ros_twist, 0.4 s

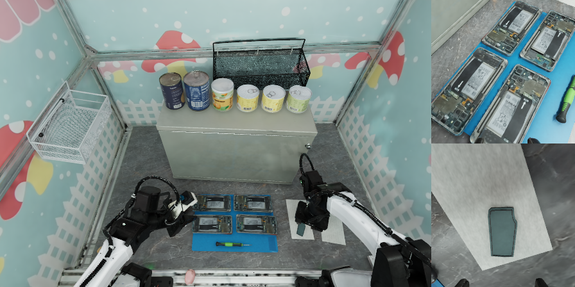R 204 -265 71, 0 0 -100, -40 -92 0, 45. L 203 144 153, 38 -69 -62, -88 -48 0, 27. Camera -91 35 908, 62 3 -78, 2 -100 -3

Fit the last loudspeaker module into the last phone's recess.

right_twist: {linear: {x: 0.009, y: -0.007, z: -0.066}, angular: {x: 0.01, y: 0.02, z: 0.03}}
right_gripper: {position: 0.046}
left_twist: {linear: {x: -0.001, y: -0.001, z: 0.001}, angular: {x: -0.01, y: 0.01, z: 0.00}}
left_gripper: {position: 0.028}
